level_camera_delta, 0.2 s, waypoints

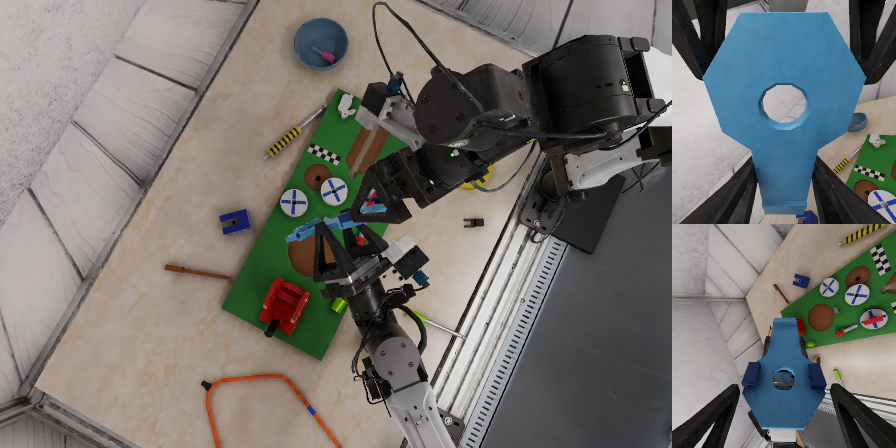R 57 495 95, -60 74 -30, 62 67 41, 93. L 1 561 73, -38 -23 90, 62 65 43, 50. Camera 845, 0 99 13, 100 0 0

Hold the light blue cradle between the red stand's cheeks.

R509496506501501499500 L499512503495500499457
